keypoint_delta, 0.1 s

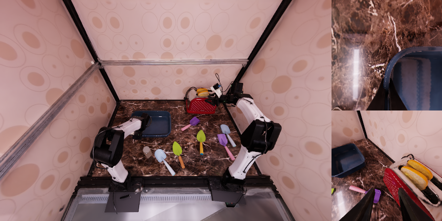R 324 542 571, -68 48 56, 63 -2 78, 48. L -235 742 360, -43 90 10, -1 -12 99, 4. Camera 798, 0 77 64, 100 0 0

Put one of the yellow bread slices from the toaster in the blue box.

R538501509496496500502493507 L500500500500501496500499504
